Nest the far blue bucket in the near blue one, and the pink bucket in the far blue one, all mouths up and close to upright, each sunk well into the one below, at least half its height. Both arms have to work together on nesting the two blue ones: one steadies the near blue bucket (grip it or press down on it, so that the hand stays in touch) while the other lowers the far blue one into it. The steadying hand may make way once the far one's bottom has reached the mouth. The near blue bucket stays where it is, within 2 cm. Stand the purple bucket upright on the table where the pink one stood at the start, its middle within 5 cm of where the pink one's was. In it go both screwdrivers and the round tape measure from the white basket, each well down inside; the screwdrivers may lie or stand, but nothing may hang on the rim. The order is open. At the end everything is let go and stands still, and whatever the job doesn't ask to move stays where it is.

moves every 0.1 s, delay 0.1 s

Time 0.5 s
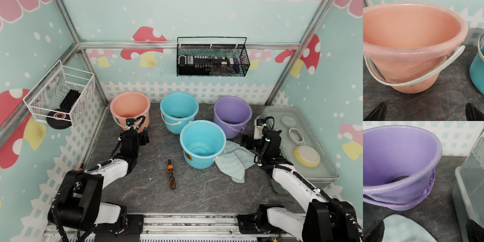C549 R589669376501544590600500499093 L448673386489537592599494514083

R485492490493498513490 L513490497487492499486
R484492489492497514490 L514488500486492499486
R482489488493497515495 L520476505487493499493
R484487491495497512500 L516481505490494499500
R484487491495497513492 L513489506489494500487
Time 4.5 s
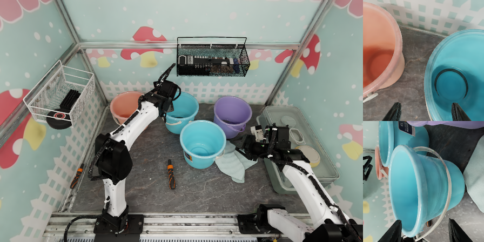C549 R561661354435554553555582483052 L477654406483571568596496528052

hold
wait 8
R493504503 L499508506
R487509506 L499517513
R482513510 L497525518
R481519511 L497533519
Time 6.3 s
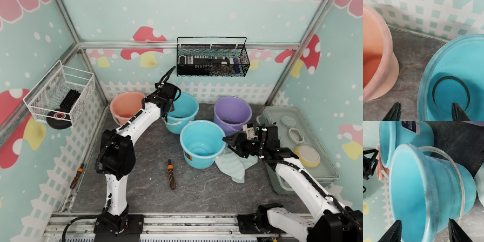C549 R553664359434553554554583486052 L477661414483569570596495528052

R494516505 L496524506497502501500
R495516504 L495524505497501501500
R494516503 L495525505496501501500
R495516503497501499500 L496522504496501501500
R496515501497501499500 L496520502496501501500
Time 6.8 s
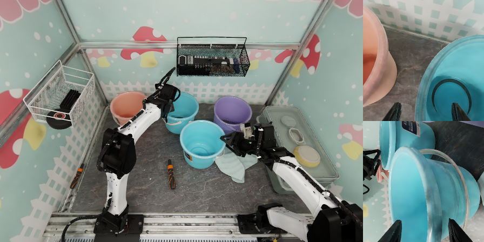C549 R551665361434552554554583486052 L477665416483569571596495528052

R498514500497501499500 L496517501497501501500
R498513499 L496515500497501500500
R498513498 L496515499496501501500
R498513498 L496515498496501501500
R499512498 L496513498496501501500
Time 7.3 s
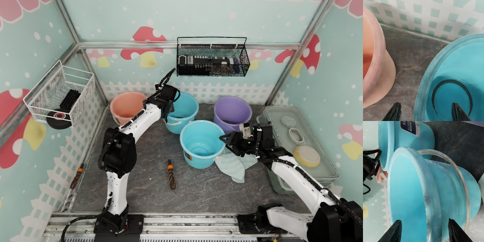C549 R551667361435553554554582484052 L476666417483569570596495528052

R500507499 L498511498497501501500
R500503500 L500506499
L501503500
L501500500
hold
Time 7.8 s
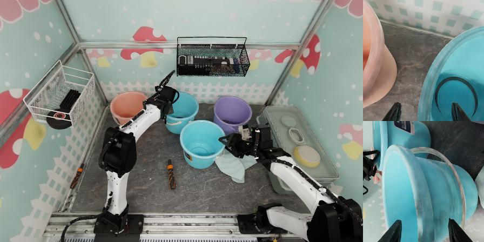C549 R551669361435554554555582483052 L476669416483571569596496527052

hold
hold
R500500500500500500460 L500499500500500500460
R500500500500500500460 L500499500500500500460
R500500499500500500468 L500499500500500500467
R500499500501499500484 L500499500500500499483
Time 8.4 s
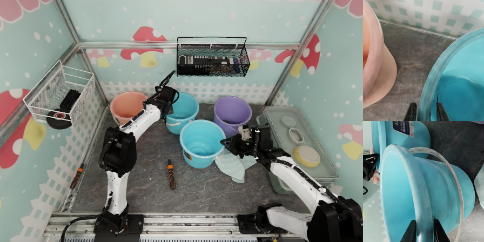C549 R551669361436554554555582483018 L476669416483571569596497527017

R500499500501499500484 L500499500500499499484
R500499500500499500484 L500499500500499499484
L500487500
L500474500
L496460501501500500490
L492448504
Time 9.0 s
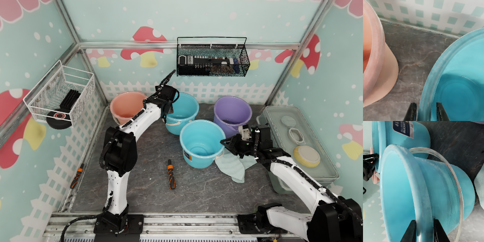C549 R551669361435554554555582483017 L476664416483572567596498527017

L489447505503501500490
L484449502
L480456497499502502490
L481462493498502502490
L480466483496504502490
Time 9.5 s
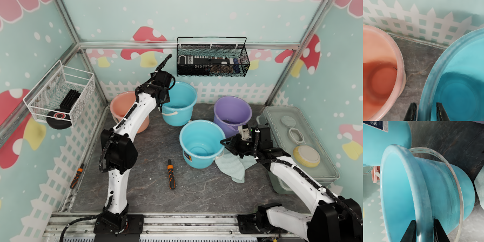C549 R551669361435554553555582484017 L470648418483571568596498526017

L479470474495505502490
L482475471495505502490
L481467464498506500490
L480456459503506498490
L483455464506505497490
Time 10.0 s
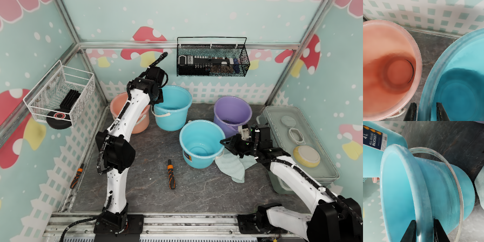C549 R551669361435555553555582483017 L463646409483578560598505521017

L484448471509505495490
L488446479511505493490
L490454484509504494490
L495450482509505494490
L501441481511506493490
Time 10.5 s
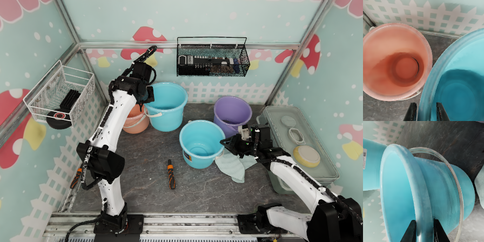C549 R551669361435555553555582483017 L457635401489576564598500518017

L503444483511506493490
L512448479511508493490
L521456473509510495490
L524461472508510496490
L533461471509511496490
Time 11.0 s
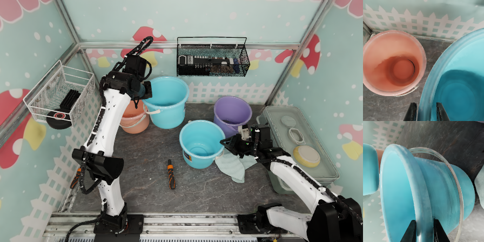C549 R551669361435555553555582483017 L461624396497574567599495510017

L538462470510511495490
L540465470510511495490
L540468470509511496490
L538474472507510496490
L537478474506508497490
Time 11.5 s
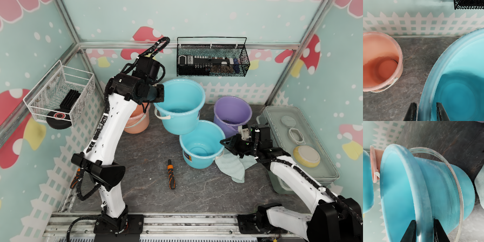C549 R551669361435555553555582483017 L479619387510572569599493492017

L535480475506507497490
L532480478507506497490
L527479482507504496490
L520479486507503496490
L512480490507501496490
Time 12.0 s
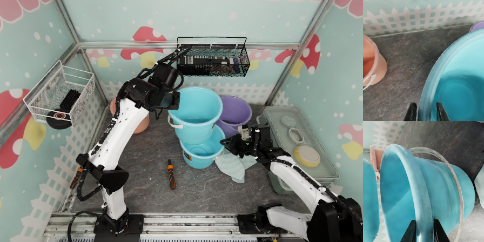C549 R551669361435555553555582483017 L494620378518572567598495480017

L510481493507500496490
L509481494506500496490
L509482494506500496490
L509482495506500496490
L508484496506500496490
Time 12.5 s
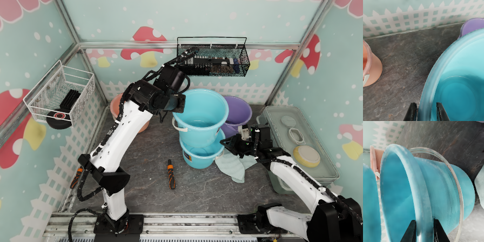C549 R551669361435555553555582483017 L498619376520572567597495477017

L508485497506500496490
L508486498505500496490
L508486498505500496490
L506486500505499496490
L504485501505499496490
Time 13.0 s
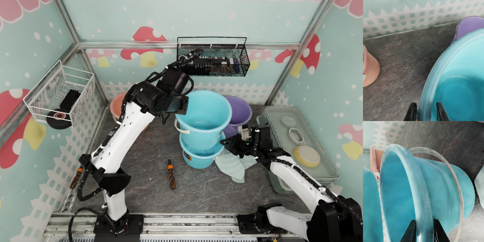C549 R551669361435555553555582483017 L500619374521572567597496475017

L502485501505498496490
L501484501506498495490
L501483500506498495490
L501483500505499495490
L501484500505499496490
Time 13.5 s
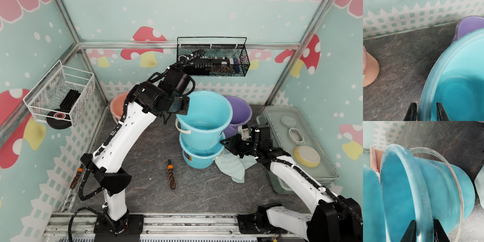C549 R551669361435555553555582483017 L501620374520571567597496475017

L499484500505499496490
L499486500504499496490
L499489499503500497490
L498491498
L498494498
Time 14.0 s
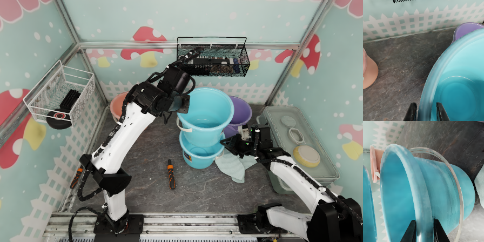C549 R551669360435555553555582483017 L501617375522568570597493476017

L499497499
hold
L501502500
L501503500
L500503501
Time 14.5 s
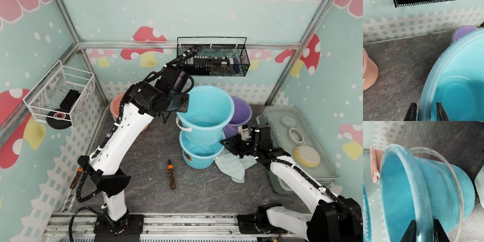C549 R551669360435555553555582483017 L501615374523567571597493476017

L500503501
L500503500
L501503500
L501503500
L501503500
L502515501498500502490
L503527502497500504490
L504540502496500505490
L504542502498500504490
L504536502500500502490
L502529502
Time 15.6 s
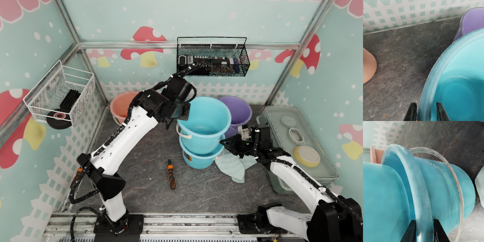C549 R550669360435555552555582483018 L502631374519573566597497476017

R501499500501501500523 L498530502
R502499500501501500523 L497531501
R512492493501501499521 L497531501
R520487485 L501530503
R530483481500501496500 L503527504503500499490
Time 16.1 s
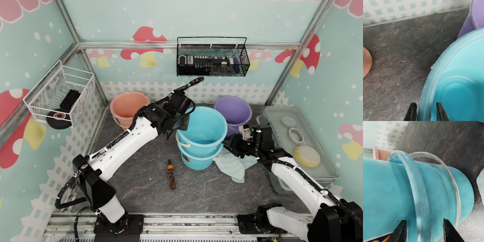C549 R553666359435553555553583484041 L501645374517574565597499476017

R533482478499500493500 L505525504503500498490
R523492482497498493500 L504514503503500498490
R523501494496499486500 L504513503503500498490
R525508505496501480500 L505517502
R531508520498504475500 L504515501
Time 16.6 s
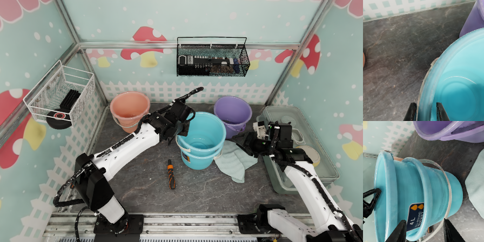C549 R563655357441555559560579487041 L502653375518572567597498476017

R536510529499506473500 L503512500
R530514523498505477500 L501511499
R531515525498505477506 L501511499
R532514527498506476506 L501511499
R529512527499506478500 L501510499
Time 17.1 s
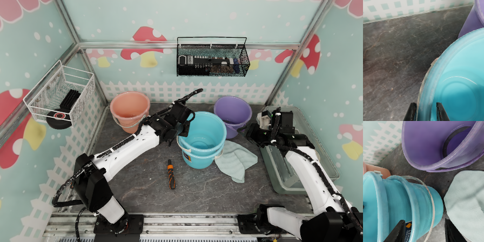C549 R573654369461566564578560485046 L503654375519571568597497475017

R531511529499506477500 L501510499
R532511531499506475500 L500510500
R529509529499505478500 L500510500
R530510531500506477505 L500510500498499501526
R531511532500506475505 L500510500498499502526
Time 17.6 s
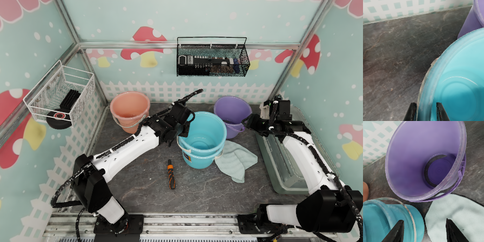C549 R581654379479571567588544482049 L503654375520570569597497475021

R528509530500506477500 L500510499498499502521
R528507534501506476500 L497507499498500503500
R529506536502506475500 L496502499
R526506532502505478500 L496500499
R525507531501505479500 L496500499
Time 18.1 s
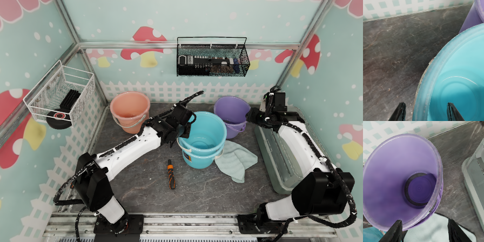C549 R591654391501571570595522476051 L504656376520571568597497476042

R524508529501505479500 L496500499
R518506523500503483500 L496489496
R511507514500502488500 L496478492
R507507507499501492500 L496469490
R504507505499501494500 L497464491
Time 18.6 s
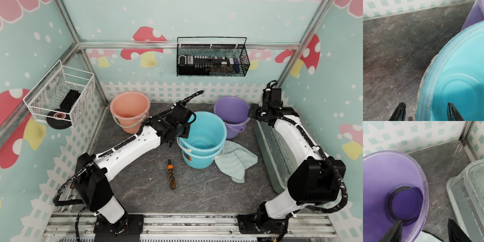C549 R596654397513569571596510474051 L503653375518572567597498476042

R503508504498501495500 L498467490
R503509503498501495500 L498475490
R502509503498501496500 L498478491
R502508502498501498500 L498480492
R501506501 L498480494
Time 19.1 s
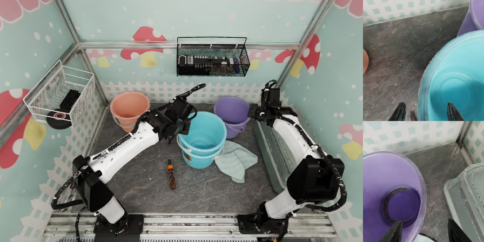C549 R597655398516569571596505473051 L502646372517572567597499475042

R501503500 L499481495
L500482495
L501482495
L501483495
L501486497
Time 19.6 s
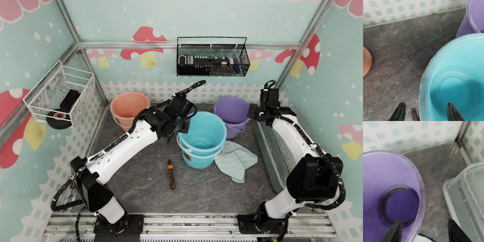C549 R597656398517569570596505473051 L502641371517572567597499475042

L501489498
L501492498
L501493499
L502492499
L502492499
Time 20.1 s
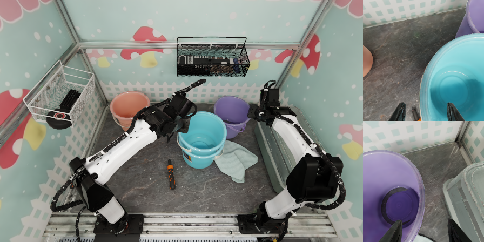C549 R597656398517569570596505473051 L502640370517573567597499476042

L502494500
L500497500
hold
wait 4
R500510507 L488496504500495499500
R501518514 L476493507500491499500
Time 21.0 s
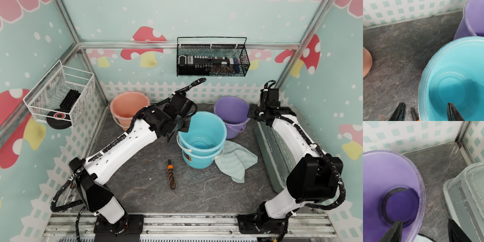C549 R597656398516569570596505473051 L502639370518572567597498476042

R501526520 L464493510500487499500
R502528522 L454493513501484499500
R503526521 L453494512501484499500
R504522519 L453501511500483500500
R503520517 L453510511499483501500
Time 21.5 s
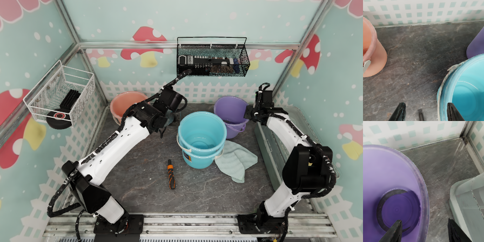C549 R597667406516571569596505473051 L486635376506570571600495496042

R504519515 L454517511497484502500
R505514510 L454519511497484502505
R505509505 L455516512499484501505
R505504502 L456515511500484501500
R504502501 L456513512501483500500
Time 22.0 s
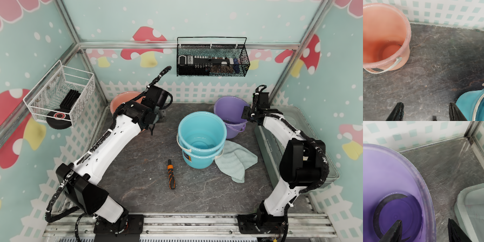C549 R597670409515570570596505473051 L468641381490572569598497517046

R504503500 L456512514501483500500
R504504499 L457512514501484500500
R504504499 L457514514501484500500
R503502499 L457517514500484500500
L458518514499484500500
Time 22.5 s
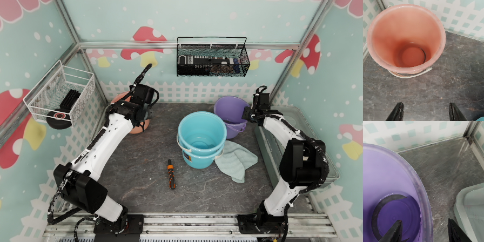C549 R598672409516570570596505473051 L453643386477570567593496536046

L457519515499483501505
L457523516498483501505
L458524516498484501500
L458523515498484501500
L462520514498485501500
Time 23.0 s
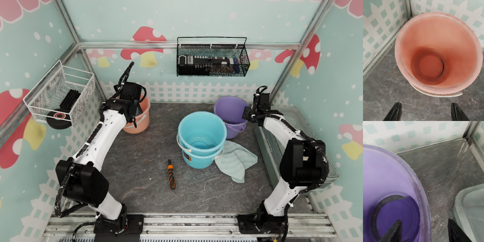C549 R598671409516569570596505473051 L436647391464570561583495555051

L467519513498487500500
L472515512499489500500
L479509510500492500500
L482505508501493501500
L485505508501494501500
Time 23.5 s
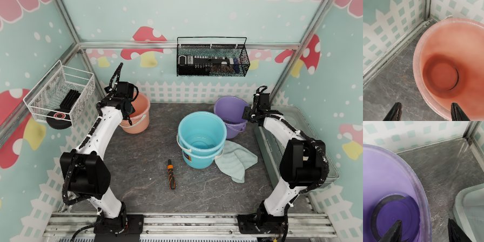C549 R598671409516570570596505473051 L426651394457571555576496565051

L485507508500494501500
L486508507499495501500
L486508507499495501500
L487508506499495501500
L487507506499495501500
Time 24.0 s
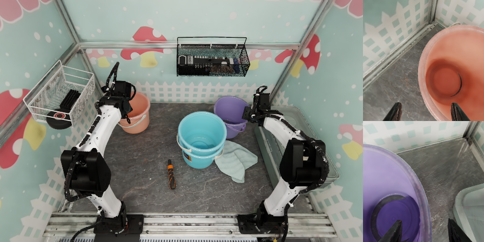C549 R598671409516570570596505473051 L423652395454571554572495569051

L489507506499496501500
L491507505499497500500
L493507504
L495506503
L496506504
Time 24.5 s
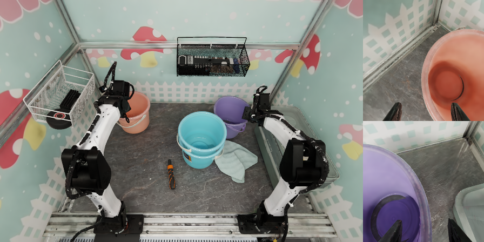C549 R598671409516570570596505473051 L421652396452571553571495571051

L496507504
L497506503
L497504501
hold
hold
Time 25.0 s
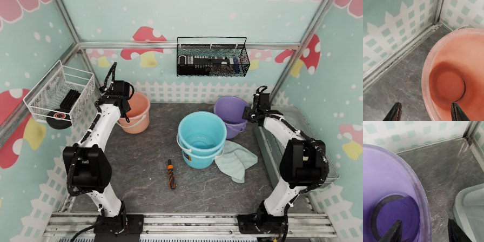C549 R598671409516570570596505473051 L420654397452571551570496571051

hold
hold
R500500500500499500460
R500500500500499500460
R500500500500500500468
R501500500500500499485
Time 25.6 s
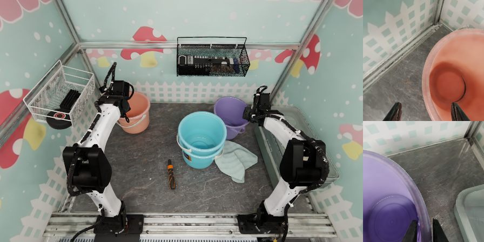C549 R598671410515569570596506474015 L420654397452571551570496571051

R501500500500500499486
R501500500500500499486
R495493504499499502490 L495508505
R489487508499498505490 L490517510
R480488520498495512490 L486528515
R471492534499493518490 L485540517
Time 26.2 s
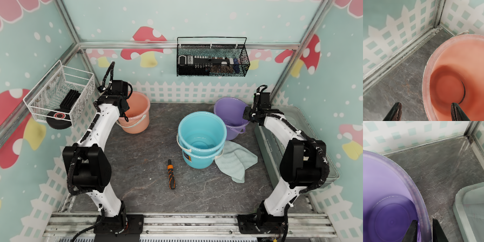C549 R597669410514571569597506475015 L416655399450569552568494573051

R473498532499493518490 L491537514497502500500
R470507531498493520490 L495532513498503500500
R468510531497492522490 L498527513499504499500
R471505533499493521490 L499524511499504499500
R466502533500493519490 L500521507498504498500
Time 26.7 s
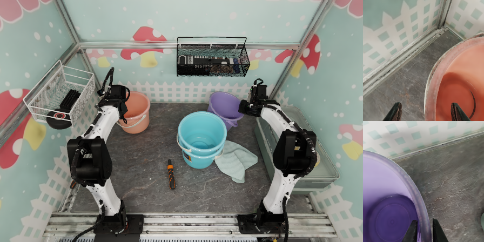C549 R587673423492575566595526483015 L411665404448569551567495574051

R461500529501492516490 L503517502497504498500
R455498530502492515490 L505513500497504498500
R448497526503492511490 L506513499497503498500
R441496522503491508490 L506513499497503498500
R439495518503491505490 L506513498497503498500
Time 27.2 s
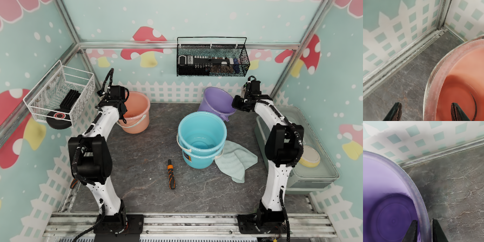C549 R574674431479573566593535491015 L411666405449569552568495573051

R453494515503494505490 L505512498497503499500
R457492513504496501490 L504509499498502499500
R458492511505498497490 L502503500
R455491513507499494490 L502501501
R448491510507500490490
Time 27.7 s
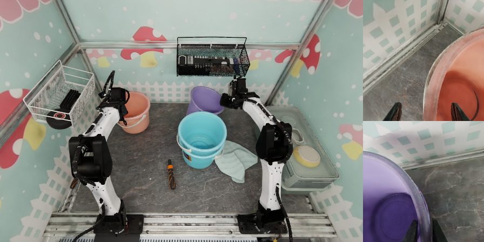C549 R560672434478571567595531498015 L412668405451571551569496572051

R451492508506501489490
R464494507505502490490
R475495504504503490490
R482497502503504490490
R485497503503504491490
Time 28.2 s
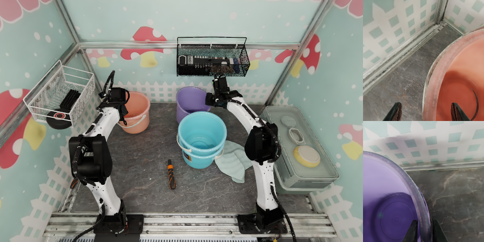C549 R544669434488571570599517500015 L412668405451571551569496572051

R485498503503503492490
R485499502502501495490
R486501502502501496490
R488502502502501497490
R488503503503501497490
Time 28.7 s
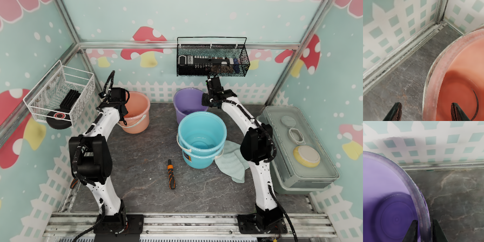C549 R542669433494571570600509499015 L412668405451571551569496572051

R485503502503501497490
R484504502503500496490
R485505502503500497490
R488505504
R491506504
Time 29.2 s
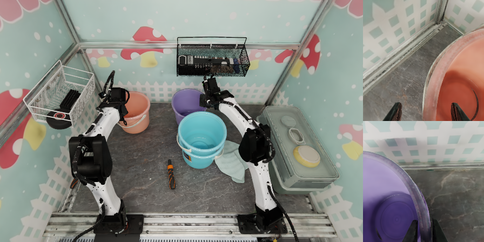C549 R539669432497570571600506499015 L412669405451571551569496572051

R492506504
R492506504
R492506504
R492506504
R493507504
R495507504
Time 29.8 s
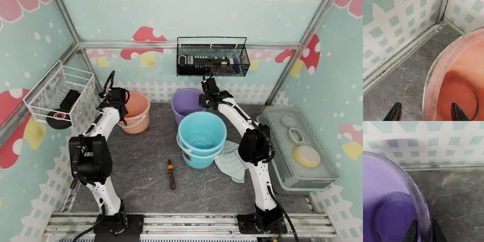C549 R538668432497569572600505499015 L412669405451571551569496572051

R497507503
R499507501
R500507500
R501507499
R501507499
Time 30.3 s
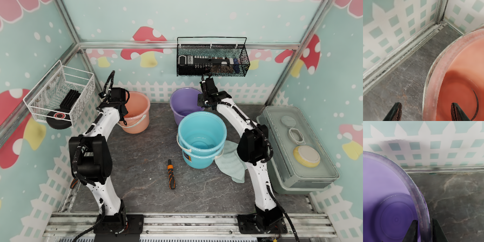C549 R537668433497568573600506499015 L412668404451571551569496572051

R501507499
R501507499
R501507499
R501507499
R501507499
R501506499
R501506499
R501506499
R501506498
R501506498498500499529 L500500500500500500460
R501506498498500499529 L500500500500500500460
R501504498498500500522 L500500500500500500468
R500486498 L500500500500500500484
R500486498 L500500500500500500484
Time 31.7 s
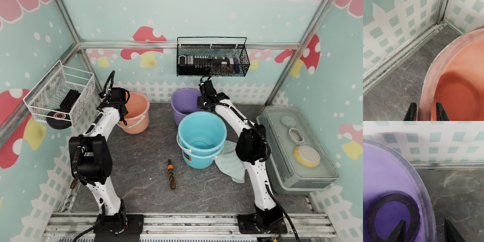C549 R537674433499570571600503499042 L412668405451571551569496572017

R500486498 L500500500500500500484
R500479489 L500487500
R501470480 L500475499
R501461469 L510458496501504500490
R500449463503500502500 L520442495505509499490
R503432465507501504500 L531430491508513498490
